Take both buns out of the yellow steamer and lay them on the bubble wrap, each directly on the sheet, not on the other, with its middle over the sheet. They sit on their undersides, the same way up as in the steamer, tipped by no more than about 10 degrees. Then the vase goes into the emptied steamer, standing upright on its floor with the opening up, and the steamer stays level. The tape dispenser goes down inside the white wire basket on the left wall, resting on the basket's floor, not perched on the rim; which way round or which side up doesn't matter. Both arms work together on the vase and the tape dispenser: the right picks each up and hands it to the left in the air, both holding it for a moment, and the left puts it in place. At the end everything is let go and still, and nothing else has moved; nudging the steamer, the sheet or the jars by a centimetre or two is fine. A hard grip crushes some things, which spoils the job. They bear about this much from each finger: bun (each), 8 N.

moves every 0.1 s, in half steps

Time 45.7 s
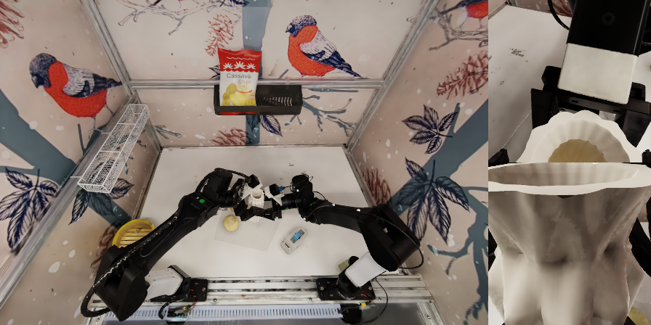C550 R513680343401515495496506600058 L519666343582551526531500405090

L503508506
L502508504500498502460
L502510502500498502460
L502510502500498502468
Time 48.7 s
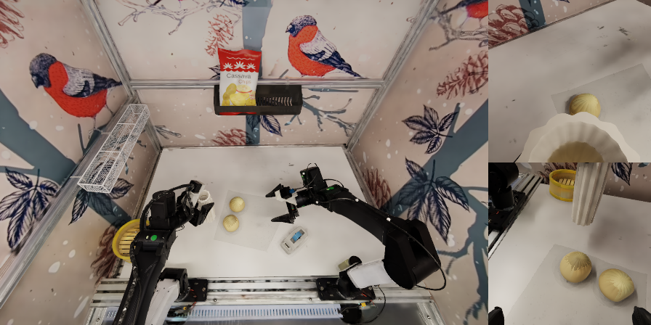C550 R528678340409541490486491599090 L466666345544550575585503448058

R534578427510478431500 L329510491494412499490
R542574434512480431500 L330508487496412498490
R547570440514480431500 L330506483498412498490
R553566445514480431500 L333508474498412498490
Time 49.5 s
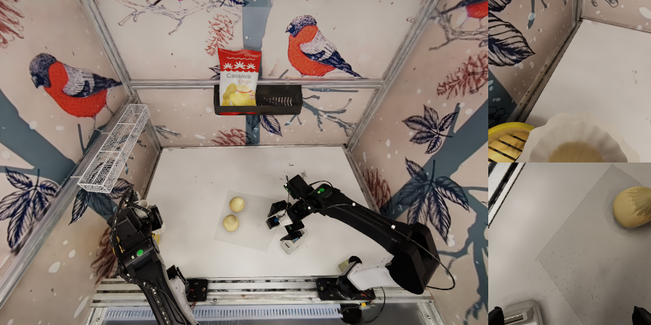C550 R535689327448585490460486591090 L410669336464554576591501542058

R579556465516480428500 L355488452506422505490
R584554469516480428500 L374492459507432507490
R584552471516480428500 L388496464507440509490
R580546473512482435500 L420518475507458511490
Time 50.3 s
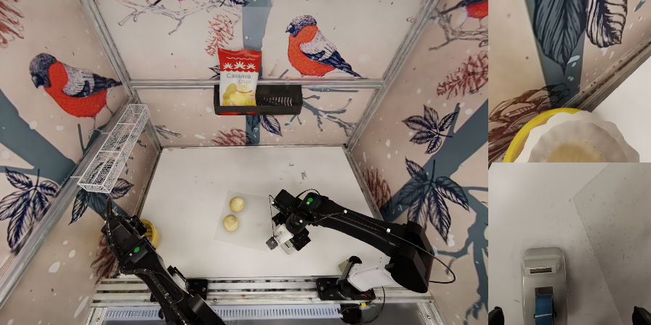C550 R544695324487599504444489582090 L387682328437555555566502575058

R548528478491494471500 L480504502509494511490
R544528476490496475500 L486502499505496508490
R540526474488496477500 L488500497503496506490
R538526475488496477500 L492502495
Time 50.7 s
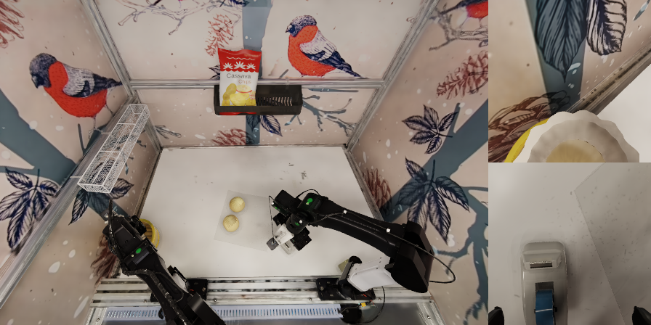C550 R545695324490599506443490582090 L386682328435552556566501575058

R538526473486496477500 L492502495
R534524475488496481500 L492502495
R527514482491496487500 L492502495
R515504491495498492500 L494500495
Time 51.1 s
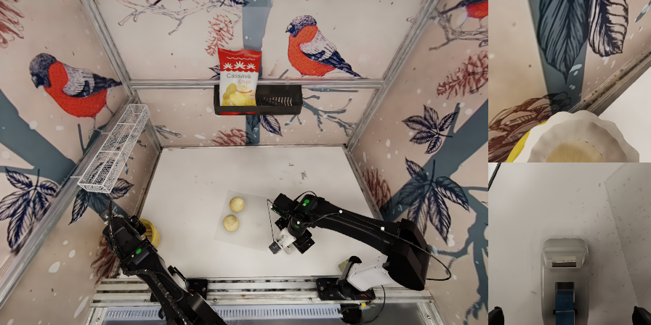C550 R549698321498600500442499581090 L386682328435551556565501576058

R506500497 L496500496
L496500496
hold
R496498502
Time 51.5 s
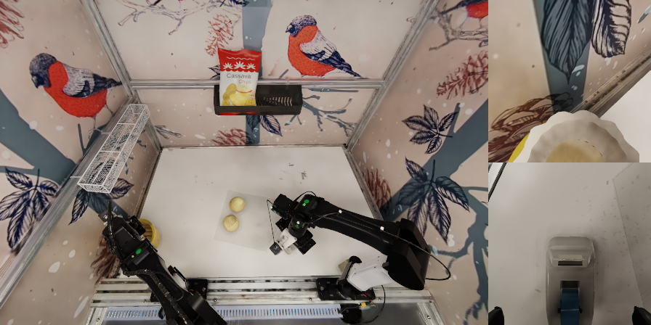C550 R550698321500600500441500581090 L385682328434551555565501576058

R496498502
R496498502
R496498502
R496498502
R496498502
R496498502
R496498502
R496498502
R496498502
R496498502
hold
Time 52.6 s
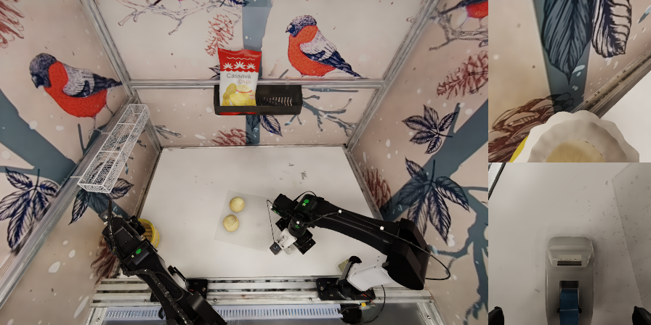C550 R550698321500600500441500581090 L385682328434550555565502576058

hold
hold
hold
R498512500 L502500500500500500533
R498524500 L502500500500500500533
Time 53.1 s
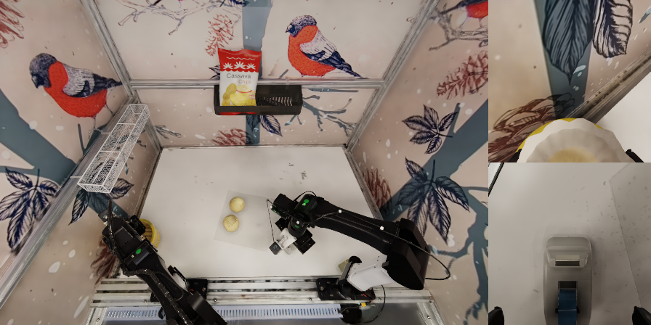C550 R549698321499600500441499581090 L385682328433550555564503576078

R500550498 L502500500500500500524
R503574494 L504502502
R505586494498502498500 L514496497
R500582496 L521490490
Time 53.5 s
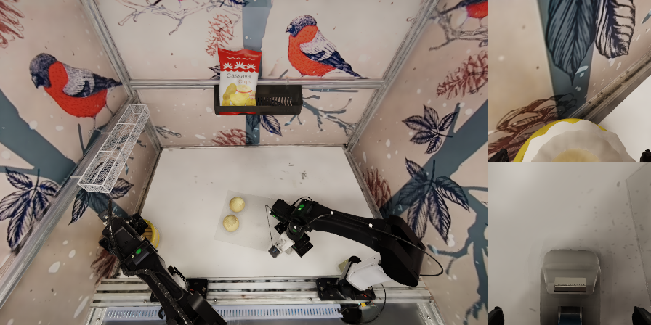C550 R550708321500600499441501581090 L385682327432550554564503577090

R496568500 L540482472
R494556503504504504500 L557472459
R496542500 L562472454497502492500
R498532500 L560476457495502490500
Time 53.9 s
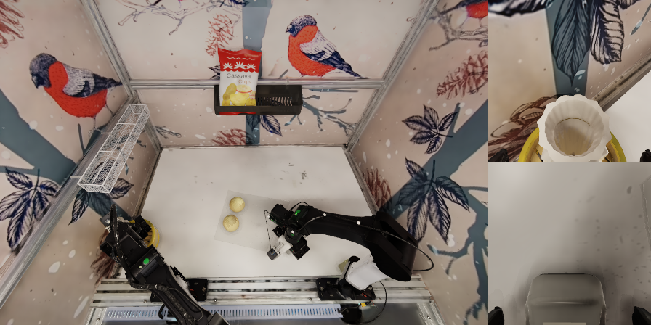C550 R549716321499600500442499581090 L391674322430544556564503577090

R502522498 L547496466493502487500
R506516495 L540510472491502487500
R509512493 L527514482493502489500
R513512491 L519508490495502490500
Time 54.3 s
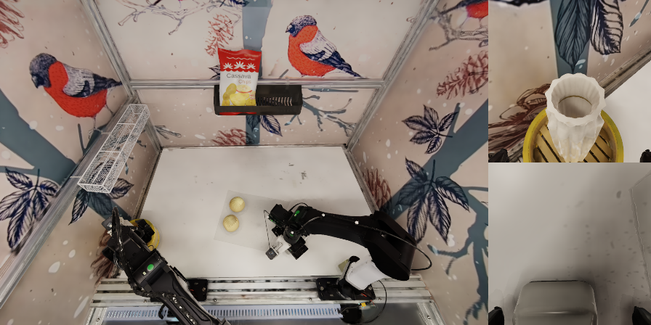C550 R548717322497600501442497582090 L395674318431549554563503577090

R513512491498502496460 L512502495497502494500
R513510491498502496460 L510498499
R506504495498500498464 L508496501
R502502500500500500479 L508496501
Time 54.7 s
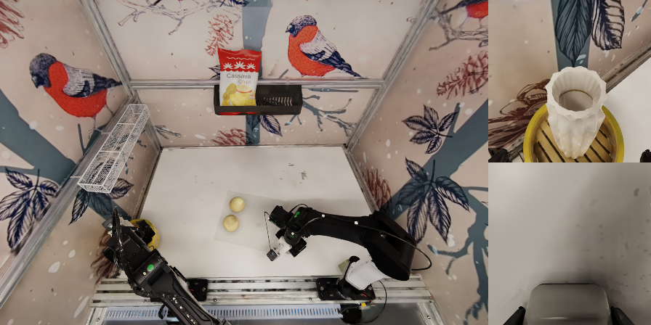C550 R549718321499600500442499582057 L396675317432550553563503577090

R504502500500500500479 L508494501
R502502500500500500479 L506496501
L504498502
hold
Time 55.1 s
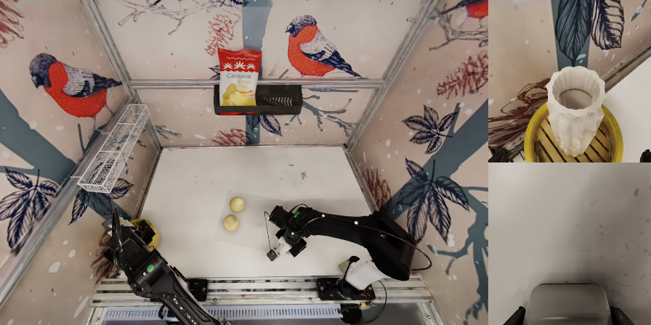C550 R549718321499600500442499582057 L396674317432551553563503577090

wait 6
R502486500
R502468500
R502428502500504500490 L508502505498504500500
R501388506500506500490 L517504511496510498500
R486368527501526506490 L542512518490522497500
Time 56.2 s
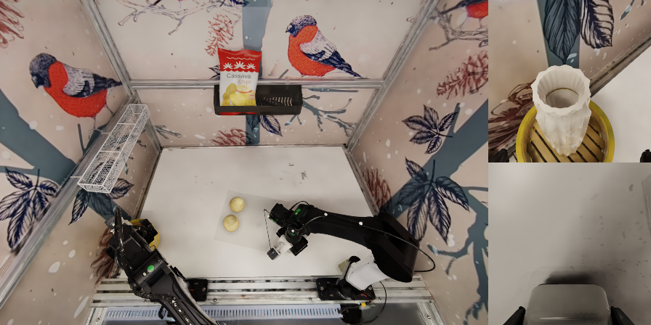C550 R549711321500600499444500583057 L399674319436551557568503574090

R478372544499544512490 L558520521484530495500
R477402556493568513490 L583526527476542498500
R479428562487586513490 L592532522470548501500
R472448567483596514490 L592532516468550507500
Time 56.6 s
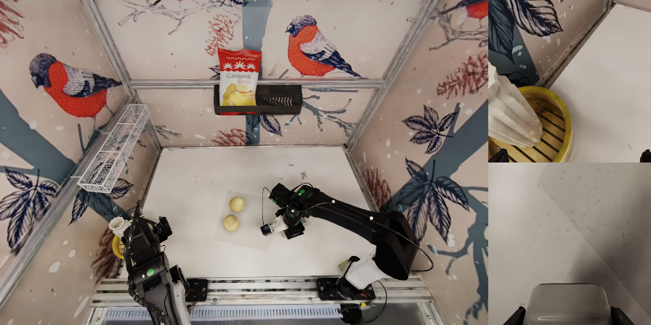C550 R545698331493600501474498596057 L416676327456557570587507549090

R462452572483600517490 L583532507467548513500
R454450574486604521490 L575526508472546521500
R446444577488606523490 L571520510476546526500
R442444575488608525490 L570512520482546530500
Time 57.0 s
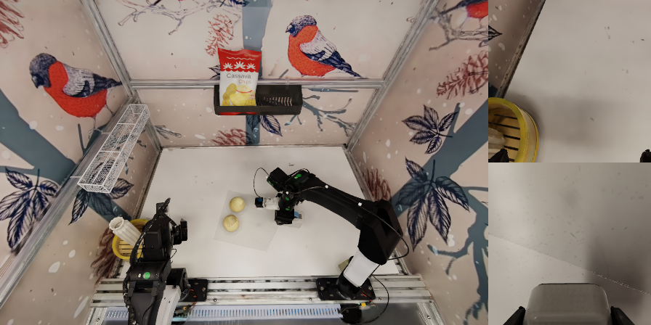C550 R540694342486599500524503597057 L434679330478561576597518515090

R438444574488608525490 L571508528489542533500
R436444570488610525490 L582498539499542532500
R432444570488610525490 L595488550511540531500
R428442571488612527490 L611478555524534526500
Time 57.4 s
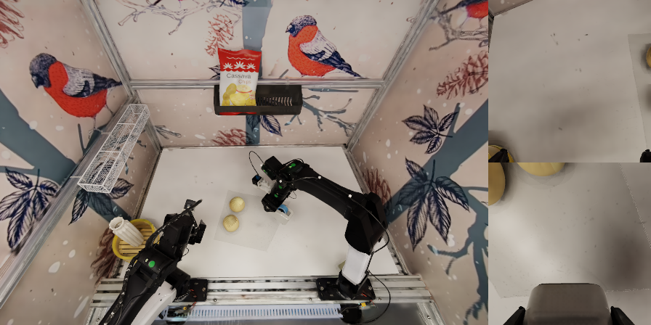C550 R531691351480598505569510572057 L453680334495561579593531482090

R424442569488612527490 L630472559534532519500
R420440567490612529490 L639474550541524508500
R417438563490612527490 L638480542544516498500
R415438560492608527490 L619486528541508492500
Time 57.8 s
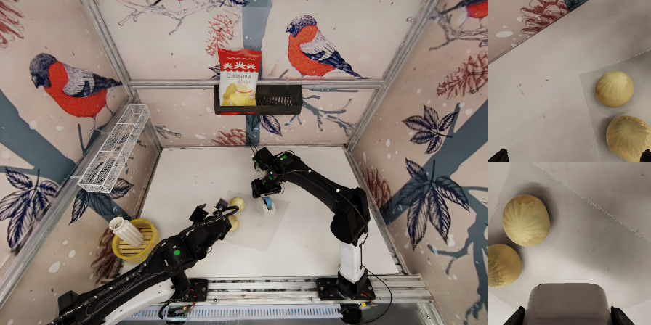C550 R519687360476596512595520526057 L479677339512549586585540465090

R419438559494606525490 L604484519539502485500
R434444552496594522490 L575482514534496481500
R448448547498582518490 L553484509529492481500
R467454533497562514490 L527492508521490486500
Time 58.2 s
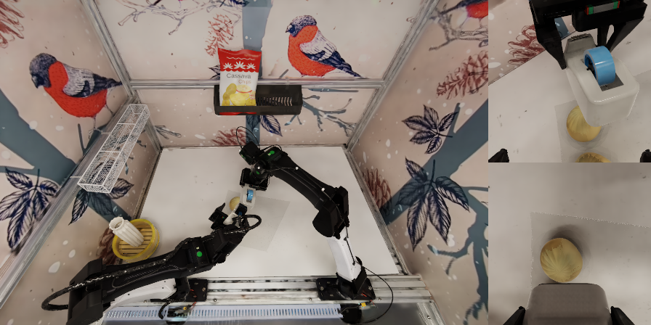C550 R507683366476595519595527483057 L495676340520537591585539466090

R478456526501546512490 L511492507515490489500
R489462513503530510490 L497502506510490495500
R495462508505518508490 L490510505506492499500
R493462509507508509490 L486518503502492504500
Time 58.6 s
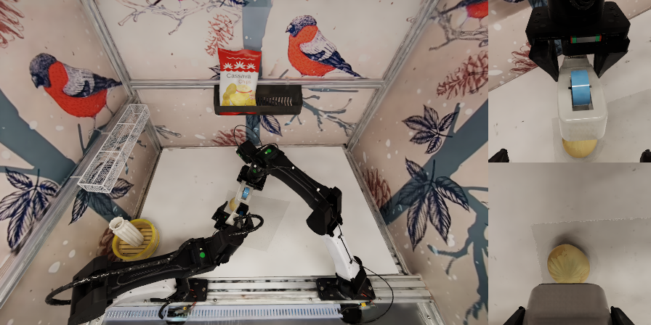C550 R506683367479596519591526468057 L497673341520531593588535469090

R489460511509504509490 L486522503501492506500
R487462511511502509490 L486522501501494508500
R487462511511502509490 L486522501501494508500
R489466511511500509490 L488520501501496506500
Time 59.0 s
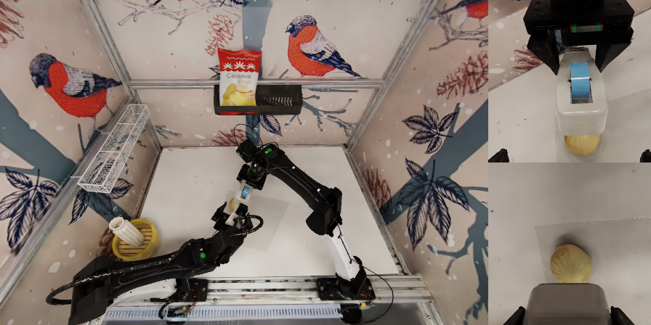C550 R505681368479595521590528467057 L496675341518530593588536471090

R491474509509500507490 L492512501500496504500
R495478506506500505490 L496504500
R494480505505500506490
R496482504505500506490
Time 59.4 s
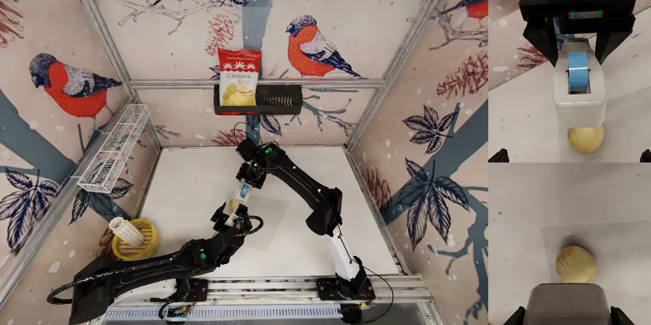C550 R504680369477595523590530467057 L495676341516530594588538472090

R498488502
R500492500
R502492498
R504494496
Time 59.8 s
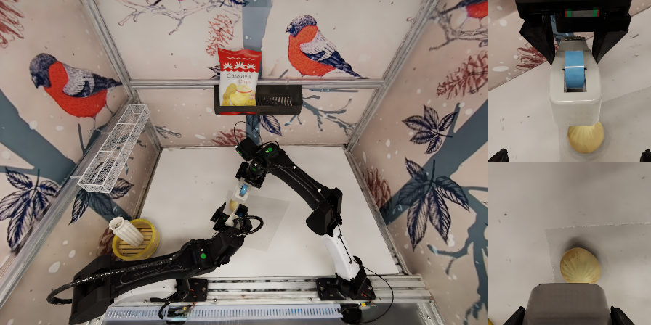C550 R504679369476594524589531468057 L495676341516530594588538472090

R504494496
R504496496
R502498498
hold
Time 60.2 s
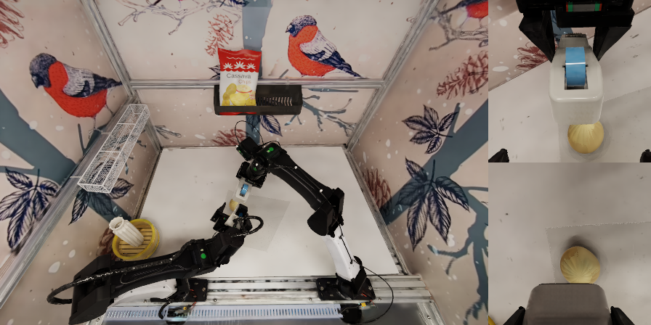C550 R504678369475594524589532468057 L495676341516530594588538472090

hold
hold
L505500516
L511500531
L523498558500502498500
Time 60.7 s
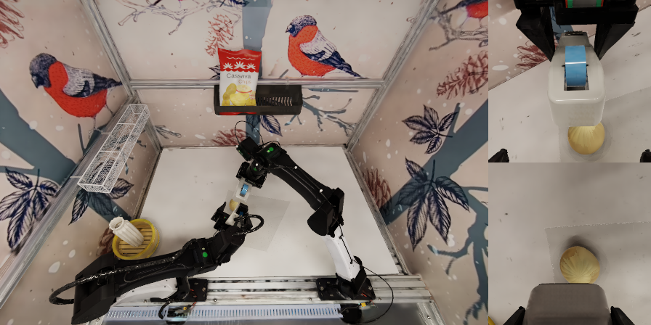C550 R504678369476594524589531468057 L495677343515532594588539473090

L533492579501502494500
L543478581505504490500
L549468574507508485500
L543464554509510485500
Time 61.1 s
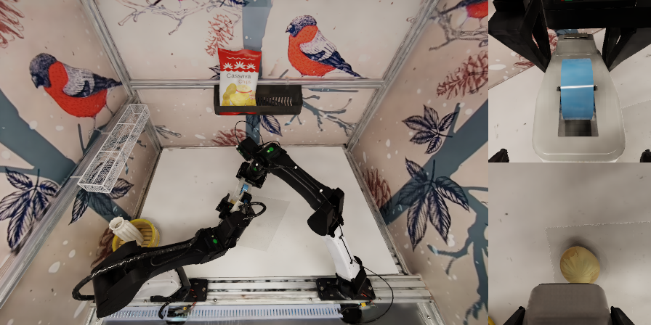C550 R504678369476594524589532468057 L498680355513533593589538474090

L532466541509508487500
L524470524507506491500
L519474514505506494500
L515476511503504494500
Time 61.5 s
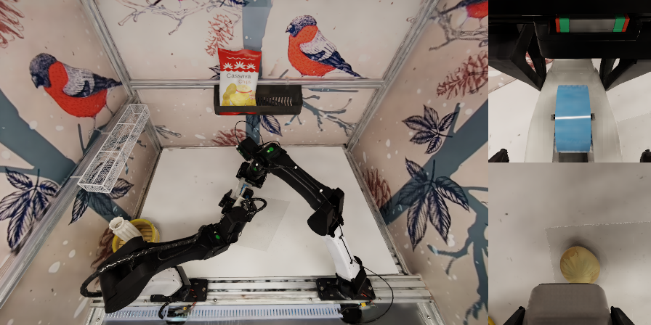C550 R504678369476594524589532468057 L501679358515532594589536473090

L511478509504504496500
L509480509504502496500
L509480509
L507482509504502496460
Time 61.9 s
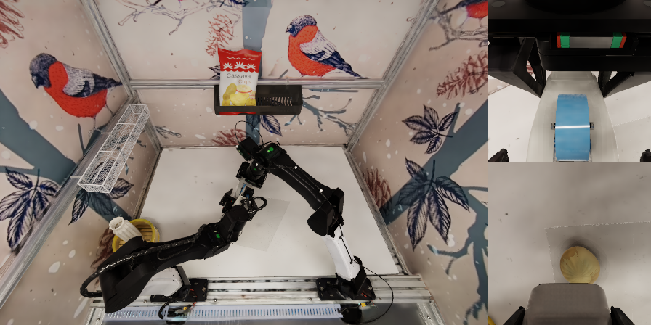C550 R504678369476594524589532468057 L502677358516531594589535473090

L505490506502502498460
L502498502500502500464
L502500500500500500480
L502500500500500500481
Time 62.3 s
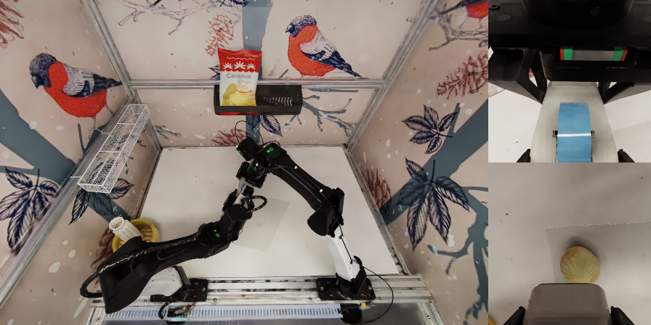C550 R504678369475594524589532468057 L502676359517530594590535473055

L500500500500500500481
L502500500
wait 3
R500500498500500498535
R500500498500500498535
R500500498500500498526
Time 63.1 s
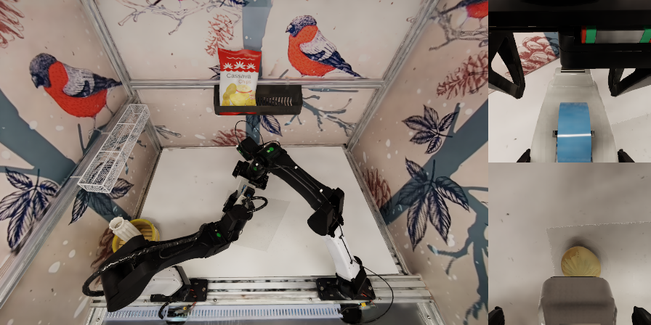C550 R504678369475594524589532468089 L502679359517533593588537471055

L498482502506498495490
R507488493 L493478489507498493490
R511476489 L488480473507498491490
R521454490500498498500 L471482448507496491490
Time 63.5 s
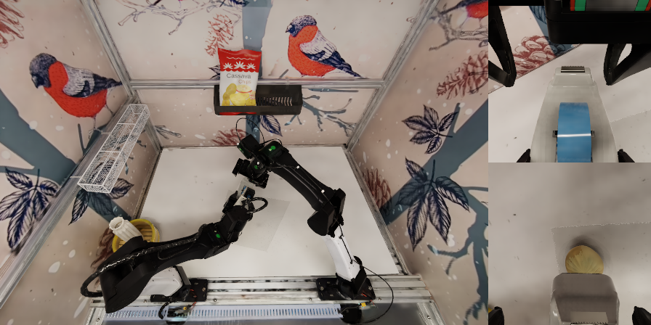C550 R504673369473593526588535468090 L502678357518532593588537470055

R531444491 L456488432505494494490
R539458515502498500500 L421472443499488492490
R545484536502498500500 L390456461495482492490
R548522540497498494500 L360434488491478493490
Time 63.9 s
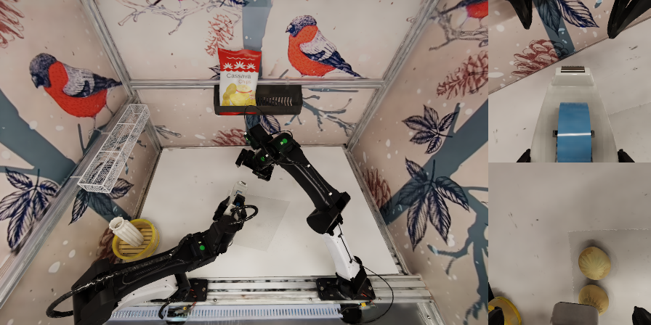C550 R508662372468589532586541470090 L492670348519529594591532472055

R538516539 L348428501486478495490
R516516521 L354426507480482498490
R503514510500494498500 L368420501478490496490
R502534498493494493500 L379424496475498494490
